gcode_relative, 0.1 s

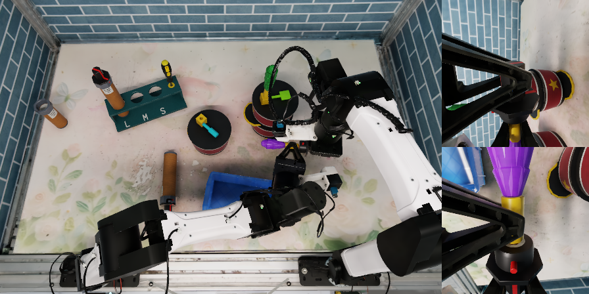R 277 -234 169, -2 1 -100, 99 -15 -2, 20. L 278 -179 165, 93 -26 -26, -28 -3 -96, 14. Camera 10 -12 845, 37 1 -93, 0 -100 -1

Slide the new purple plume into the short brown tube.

T1 G91 G1 X-0.1 Y-0.4 Z0.2 A0.0 B0.0 C0.0 S8.3
T2 G91 G1 X-0.1 Y-1.1 Z0.0 A0.0 B0.0 C0.0 S12.2
